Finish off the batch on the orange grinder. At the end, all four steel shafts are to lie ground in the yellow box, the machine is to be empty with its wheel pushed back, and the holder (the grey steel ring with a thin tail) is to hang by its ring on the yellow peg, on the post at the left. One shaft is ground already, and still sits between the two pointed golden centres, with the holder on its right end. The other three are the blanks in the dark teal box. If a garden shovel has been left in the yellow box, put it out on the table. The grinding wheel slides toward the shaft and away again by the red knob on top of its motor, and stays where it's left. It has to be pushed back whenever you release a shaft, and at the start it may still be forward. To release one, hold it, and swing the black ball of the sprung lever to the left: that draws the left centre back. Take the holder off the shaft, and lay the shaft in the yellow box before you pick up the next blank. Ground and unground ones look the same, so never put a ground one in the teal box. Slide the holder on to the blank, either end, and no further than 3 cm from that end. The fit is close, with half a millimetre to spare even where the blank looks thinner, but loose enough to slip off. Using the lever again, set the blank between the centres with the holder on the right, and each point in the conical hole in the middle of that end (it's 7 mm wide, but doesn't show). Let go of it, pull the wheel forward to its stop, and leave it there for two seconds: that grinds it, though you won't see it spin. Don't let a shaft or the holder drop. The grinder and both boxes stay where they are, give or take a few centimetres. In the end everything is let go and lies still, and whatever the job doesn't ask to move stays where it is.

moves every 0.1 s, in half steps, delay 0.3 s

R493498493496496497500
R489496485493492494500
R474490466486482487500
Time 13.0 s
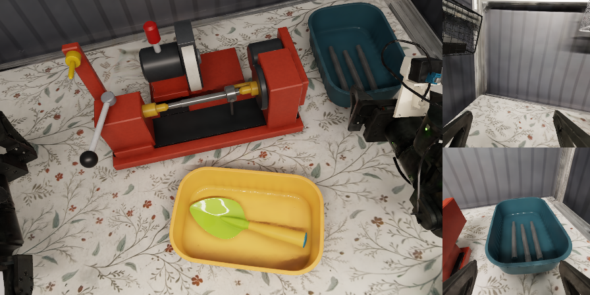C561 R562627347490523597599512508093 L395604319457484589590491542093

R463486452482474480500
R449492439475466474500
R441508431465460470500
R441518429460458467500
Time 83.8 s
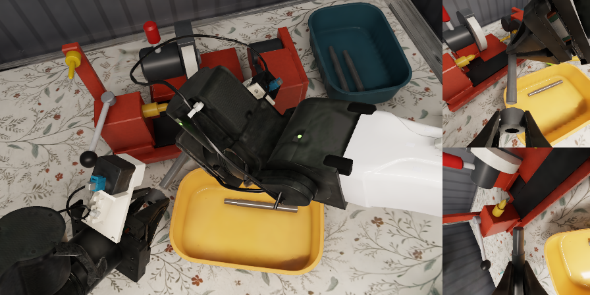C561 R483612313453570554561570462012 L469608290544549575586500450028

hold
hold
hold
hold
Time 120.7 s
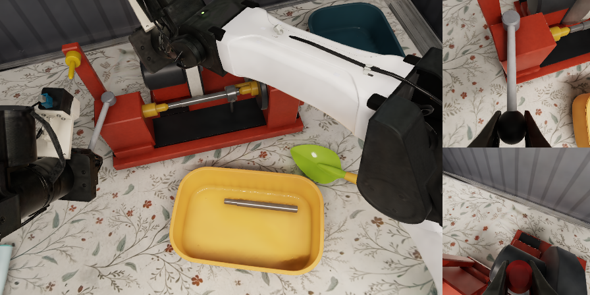C561 R462610367451561563580502560024 L438619311506578563600500490028

R484502548513496509500
R485502542513496509500
R487500534513496509500
R489500522509498506500
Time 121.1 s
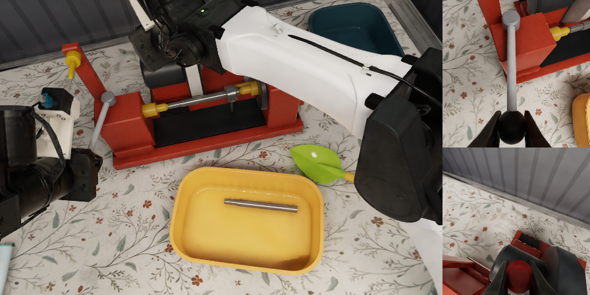C561 R461610368451560563579502561024 L438619311506578563600500490028

R491500514507498506500
R492502509
R492502509
R492502509
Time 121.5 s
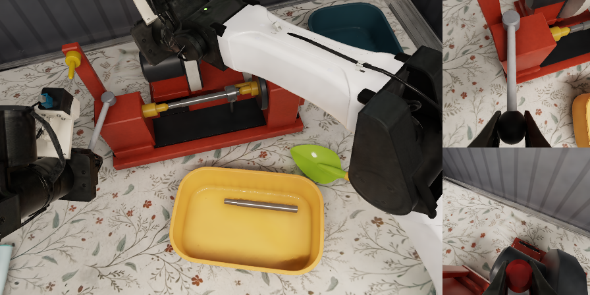C561 R461610371448557564578502562024 L438619311506578563600500490028

R492502509
R492502509
R492502509
R492502509
R492502509505500503500
R492502509
R492502509
R492502509505500503514
R492502509
R493500505503502505496
R497488493499502504487
R502490490496502501492
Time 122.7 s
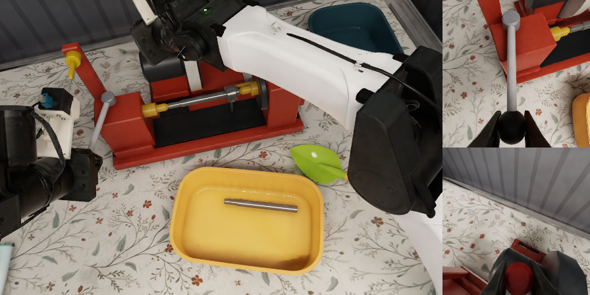C561 R460612374448556565578500563036 L438619311506578563600500490028

R506492493
R506492493
R506492493
R506492493498504500516
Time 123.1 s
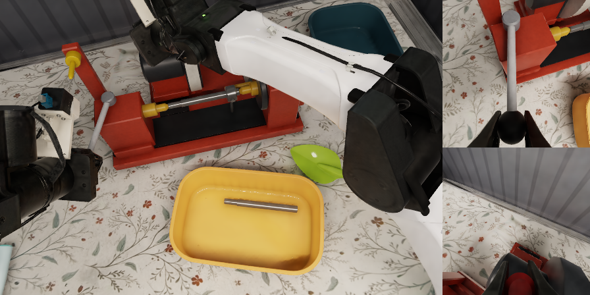C561 R459612374447555565577500564024 L438619311506578563600500490028

R507492493498502500516
R509484487501496494519
R515482485502490488511
R524478474505480476506
R529472467508472469500
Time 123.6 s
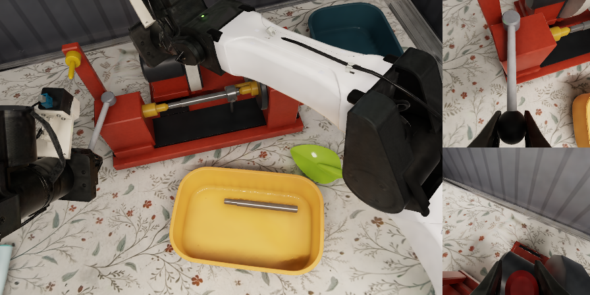C561 R459612373447555564578501563044 L438619311506578563600500490028

R532464462510464463500
R531456457512460462500
R530456451514456462500
R528454444514454462500
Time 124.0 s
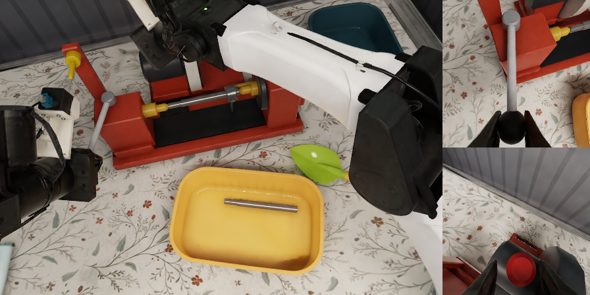C561 R464611369452564560571488570049 L438619311506578563600500490028

R530460433513452464500
R532472423513452464500
R532488413512450462500
R528494412512450462500
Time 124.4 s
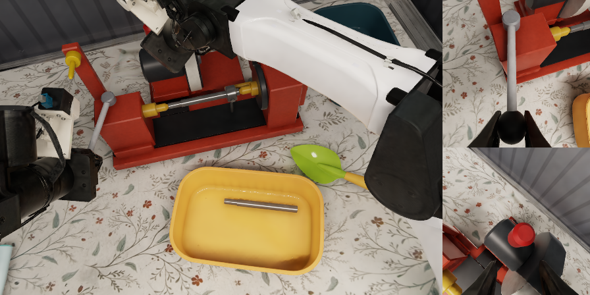C561 R469608363455570555556474578049 L438619311506578563600500490028

R522498413512450462500
R520500414512450462500
R516516434512452462500
R512532451512454462500
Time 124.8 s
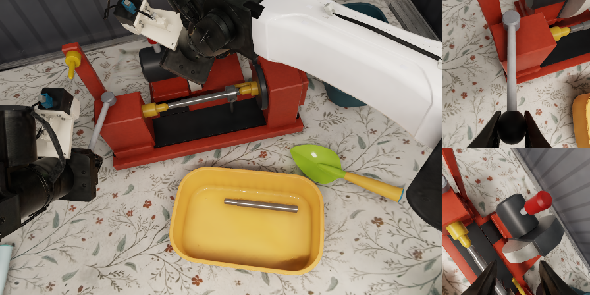C561 R476608352460577549534463587049 L438619311506578563600500490028

R506554471512454462492
R500568482510456461492
R494550489508466473495
R486554497506472479494
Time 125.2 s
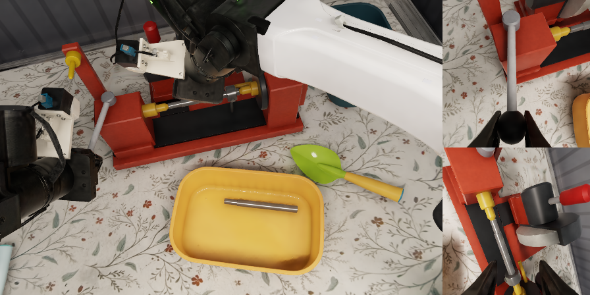C561 R479612344466583545508456589046 L438619311506578563600500490028

R485564501503478484494
R483570503501480486500
R480564506500484490495
R480552510499486496495
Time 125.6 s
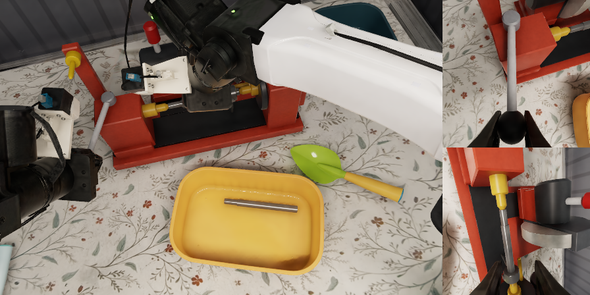C561 R480618344471585544492452587037 L438619311506578563600500490028

R482544511500490498500
R482540509500490500500
R482542507498492500500
R484542509498492500500
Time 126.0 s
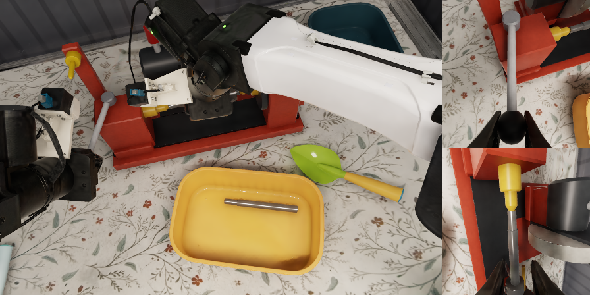C561 R479622345472585544488452587032 L438619311506578563600500490028

R486544509498492500500
R488540508498492500500
R489534506496492499500
R489530504496492499500
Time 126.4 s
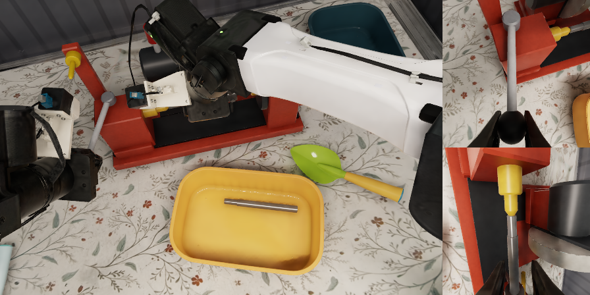C561 R478624346472585544488451586032 L438619311506578563600500490028

R489528502496492499500
R489524502498492500500
R489522502498494500500
R490520500498494500500
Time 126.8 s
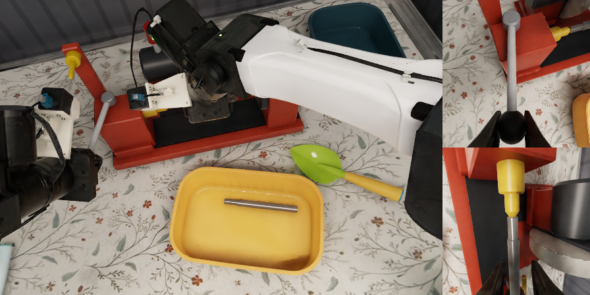C561 R478626346472585544487451586032 L438619311506578563600500490028

R492516498
R494506499
hold
hold
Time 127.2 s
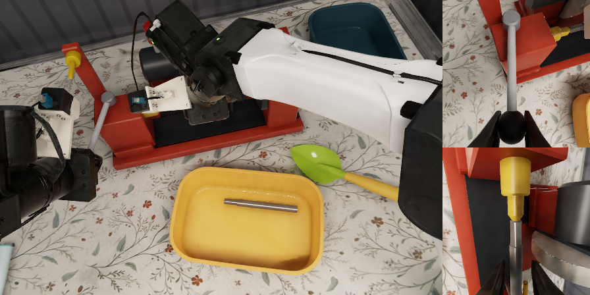C561 R477629347472586543485452586032 L438619311506578563600500490028

hold
hold
hold
R502500500500500500468
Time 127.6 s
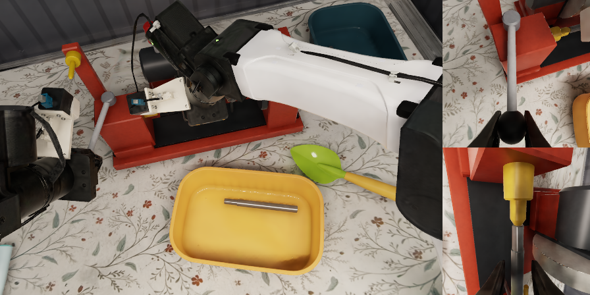C561 R477629346471586542484452586032 L438619311506578563600500490028

R502500498500500500468
R502500500500500500488
R502498502500502500489
R502498502500502500489
R502498502
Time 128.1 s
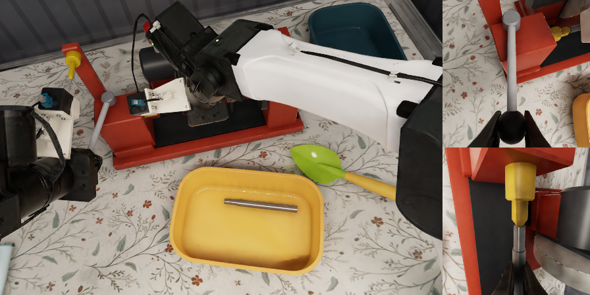C561 R477629346471586542484453587012 L437619311506578563600500490028

R502498500
R502498500
R502500500
R502500502 L494500501500506500500
R502500500 L489500502500510500500
R500500500 L476500505500524500500
L467500510500536500500
L462500515500546500500
L461498519500550500500
L461498523500552498500
L462498527500556498500
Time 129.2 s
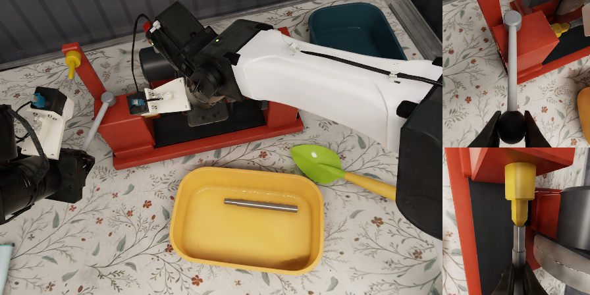C561 R477629346471586542484453587012 L432619312516578561596501473028

L463498531503556496500
L467498534505556495500
R498498500 L475498532506548493500
R496498499 L482498529508542491500
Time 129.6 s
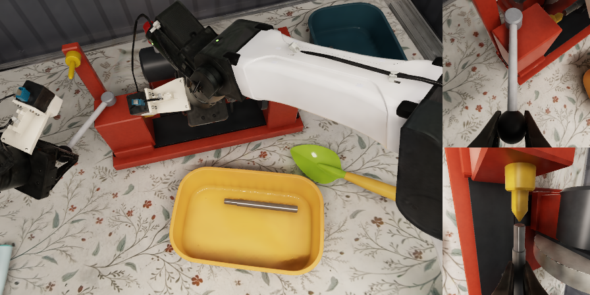C561 R477629346471586542484453587012 L426619314528580553588500453028

R490498498 L493498523508528491500
R485498495 L501498516508520489500
R481498494 L505498513508512489500
R481496494 L505500513508512491500
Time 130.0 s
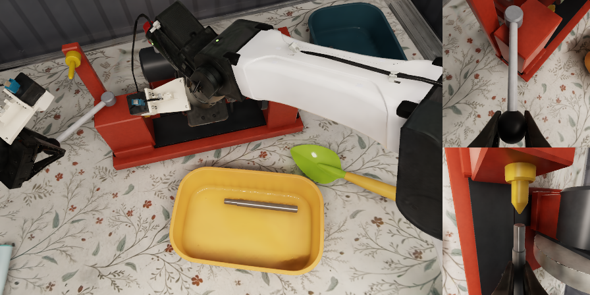C561 R477629346471586542484453587012 L421619317537580547579500438028

R482496496 L505500513508512491500
R487494495 L503500513508510489500
R489492496 L506500511508510491500
R489486496 L508500510506508491500
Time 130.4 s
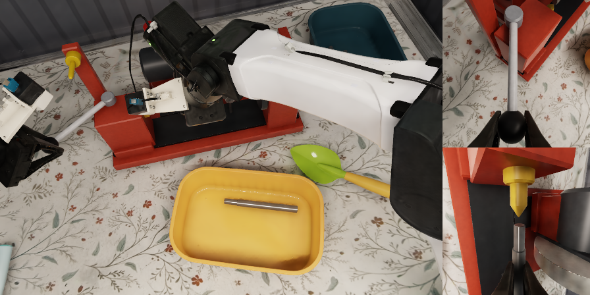C561 R476630346472587541485454587012 L421619318538580546577500437028

R489476496505498503490 L509500508504504493500
R487472493505498503490 L509500508504502493500
R489458485505498503490 L511500506501502494500
R492444478 L509500506
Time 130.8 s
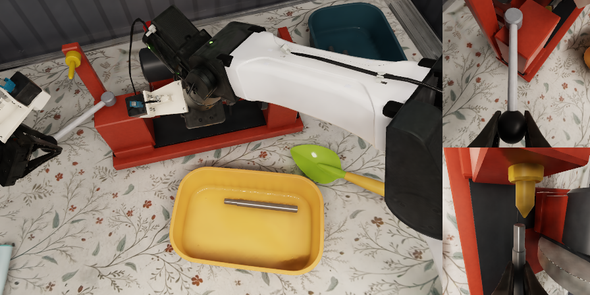C561 R476631346473587541485455588012 L420619318540579547576501434028

R494420468505498503490 L509500506
R497396463507498504490 L509500506
R503380458507506506490 L509500504
R507372455505512507490 L509500504
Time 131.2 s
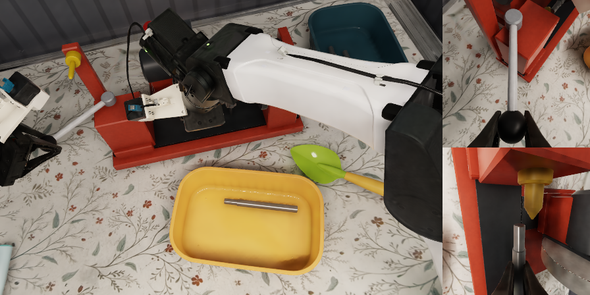C561 R476631342475589538483457589012 L420619318541578547575501434028

R516390450499524506490 L509500504
R525416450491536504490 L509500504
R536444446485544503490 L509500504
R540458445481548502490 L509500504
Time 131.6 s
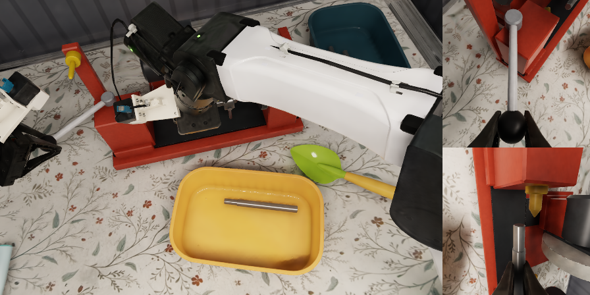C561 R476621336477590538488459590012 L420619318541578547575501434028

R540464445481550504490 L512500500501494496500
R536460446480552506490 L517500497501488496500
R533460448482552511490 L527500487501474496500
R532462445479552512490 L535500479501460496500
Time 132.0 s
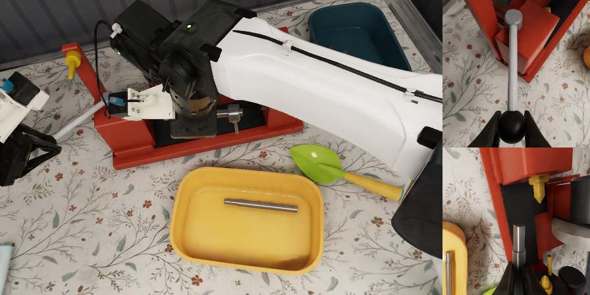C561 R480620330486594532506468595012 L420619318541578547575501434028

R530464441479552514490 L544500476500450498500
R531460437478550516490 L546500475500444500500
R532460433478550518490 L550500477500442500500
R533464429478550518490 L549500479502442500500
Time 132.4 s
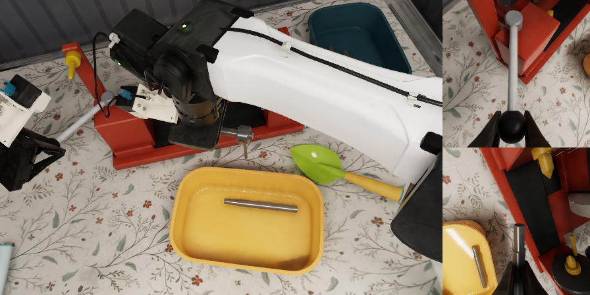C561 R485620323492597524534480592012 L424619315533578554585500448028

R530468433478550520490 L548500483502442500500
R527472436477550522490 L548500487504442501500
R517472448479550524490 L543500490506446501509
R506470460480550527490 L536500493507452504500
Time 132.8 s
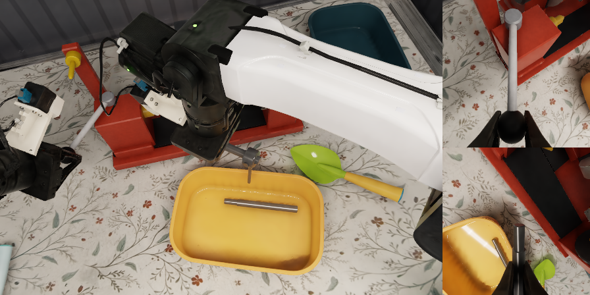C561 R490619316492598517557491582012 L432619312517579559596499473028

R495468476484550529490 L519498498507464504514
R491468486484550529490 L495504493505470505513
R490468490483550531490 L493508474496482507520
R491466494485550532490 L481518453487486512513
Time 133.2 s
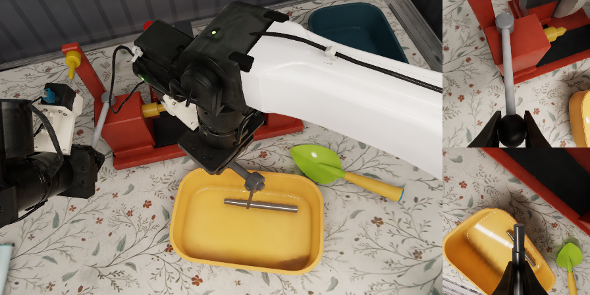C561 R491619310487599510575503566012 L440616314508575566600497491037

R493466496487552534490 L480508429481490514509
R491462496489550534490 L481496412481492514500
R486462497492550537490 L493500403485500513500
R484460501494550540490 L502514398487504514500
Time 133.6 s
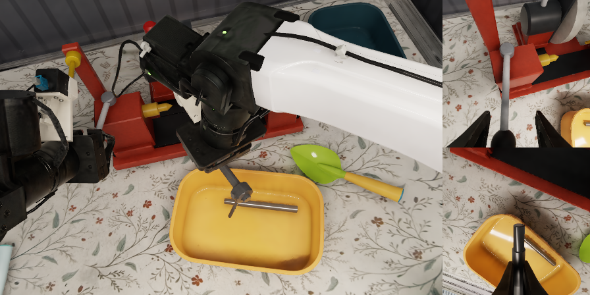C561 R490620310480598508587514547012 L441612316508570571600494495054

R483460503496550540490 L518544402494512511500
R481460504498552540490 L530574404496518511500
R478458508500552541490 L536586413502522511500
R478456510501552543490 L543574427511524508500
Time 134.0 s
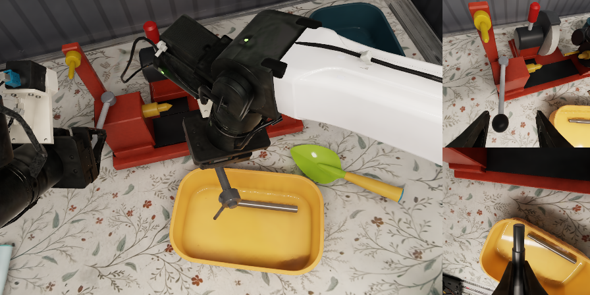C561 R490620310471595511594526524012 L444599309512561578599493490054

R476456509506550542490 L546562436519526506500
R475454511508550542490 L546556442521526506500
R475452513512550541490 L546556446523526507496
R473450513514546540490 L543556452521524506500
